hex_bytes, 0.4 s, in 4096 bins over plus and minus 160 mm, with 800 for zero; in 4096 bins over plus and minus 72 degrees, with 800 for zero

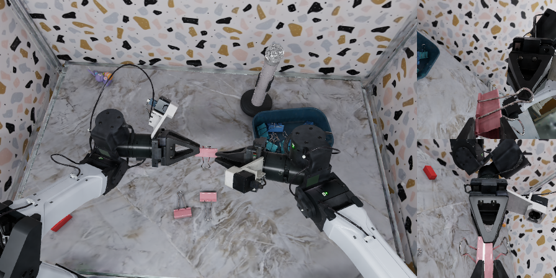R 39 582 254, -93 24 28, 4 -69 72, 7. L -20 617 291, 100 1 -4, -2 -74 -68, 24. Camera 873, 2 89 46, 100 -2 0

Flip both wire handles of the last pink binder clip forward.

7FF8008057FF7FC802F718058037FE803800804D1C
